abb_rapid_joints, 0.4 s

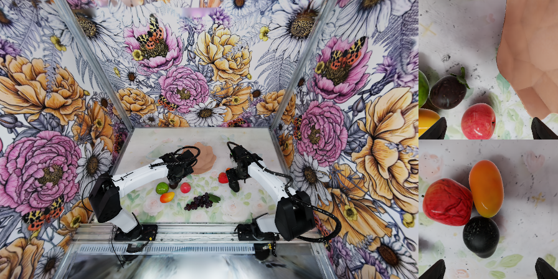R joints 20 78 58 -58 3 3, 252 -217 113, 21 4 -98, 28 -96 3, 89. L joints -46 94 72 -56 -17 -76, 266 97 118, 35 6 -93, 50 -86 13, 88. Camera -131 -58 889, 65 0 -76, 0 -100 0
T_ROB_R: MoveAbsJ [19.5,78.1,57.6,-57.6,2.7,3.3], vmax, fine, tool0;
T_ROB_R: g_MoveTo 89.1;
T_ROB_L: MoveAbsJ [-45.9,93.8,71.6,-55.6,-17.3,-76.0], vmax, fine, tool0;
T_ROB_L: g_MoveTo 88.1;

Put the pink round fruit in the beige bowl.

T_ROB_R: MoveAbsJ [19.8,78.2,58.7,-61.7,1.5,4.8], vmax, fine, tool0;
T_ROB_R: g_MoveTo 88.2;
T_ROB_L: MoveAbsJ [-51.4,100.6,80.7,-70.8,-9.8,-90.1], vmax, fine, tool0;
T_ROB_L: g_MoveTo 87.2;
